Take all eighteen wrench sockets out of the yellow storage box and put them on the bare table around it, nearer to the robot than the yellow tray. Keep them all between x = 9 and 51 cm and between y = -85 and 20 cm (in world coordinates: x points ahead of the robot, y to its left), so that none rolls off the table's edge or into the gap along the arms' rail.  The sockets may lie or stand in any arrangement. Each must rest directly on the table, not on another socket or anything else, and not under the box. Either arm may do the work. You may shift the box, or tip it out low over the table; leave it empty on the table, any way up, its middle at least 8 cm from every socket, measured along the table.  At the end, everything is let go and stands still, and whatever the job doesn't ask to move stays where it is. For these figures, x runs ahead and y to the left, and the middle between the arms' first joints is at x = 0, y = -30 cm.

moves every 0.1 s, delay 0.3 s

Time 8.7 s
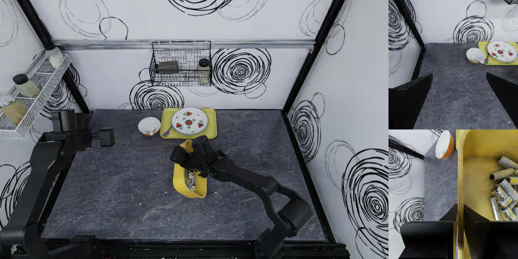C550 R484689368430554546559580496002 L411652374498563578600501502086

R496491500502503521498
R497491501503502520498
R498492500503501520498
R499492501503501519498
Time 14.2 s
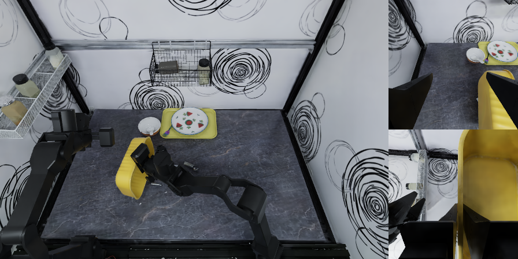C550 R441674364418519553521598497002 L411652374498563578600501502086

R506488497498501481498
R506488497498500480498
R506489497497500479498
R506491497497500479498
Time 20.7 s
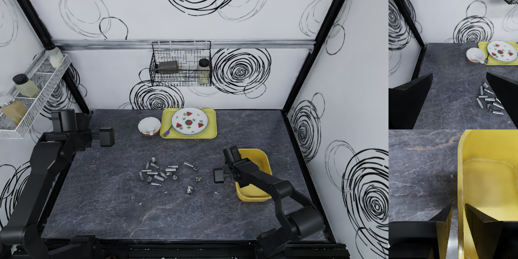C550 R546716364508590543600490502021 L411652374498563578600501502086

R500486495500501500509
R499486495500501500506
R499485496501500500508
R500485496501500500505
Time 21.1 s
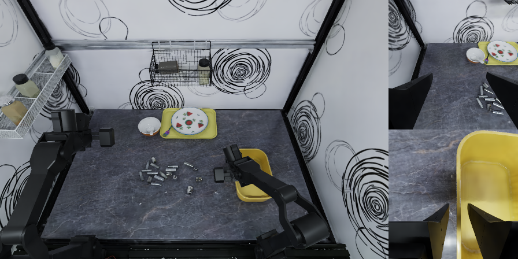C550 R546711363508590543600490502031 L411652374498563578600501502086

R500486495500500500509
R499486495500500500506
R499486495500500500508
R499486495500500500505
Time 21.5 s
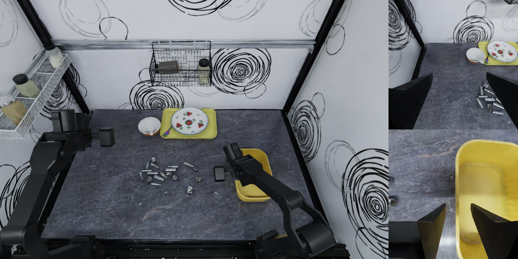C550 R545705361508590544600491501041 L411652374498563578600501502086

R500492497
R500497500
hold
hold
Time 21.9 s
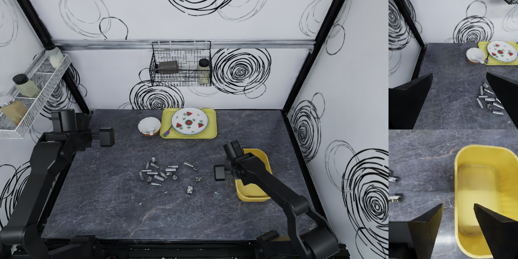C550 R545700359508590543600491502049 L411652374498563578600501502086

hold
hold
hold
hold
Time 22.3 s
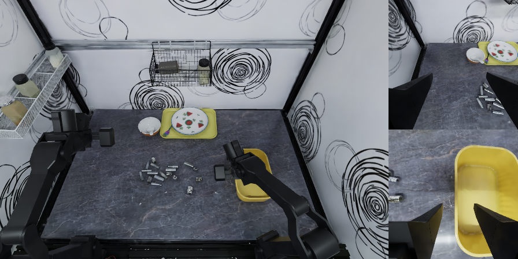C550 R545700359508590543600491502049 L411652374498563578600501502086

hold
hold
hold
hold
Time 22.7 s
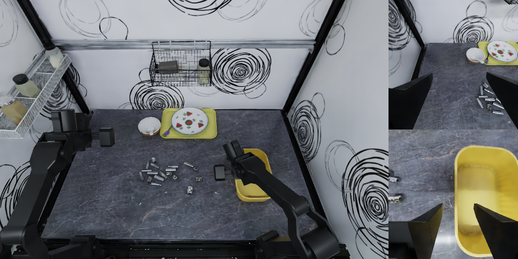C550 R545700359508590544600491502049 L411652374498563578600501502086

hold
hold
hold
hold
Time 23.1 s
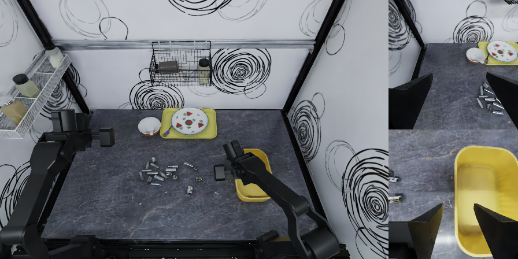C550 R545700359508590544600490502049 L411652374498563578600501502086

done
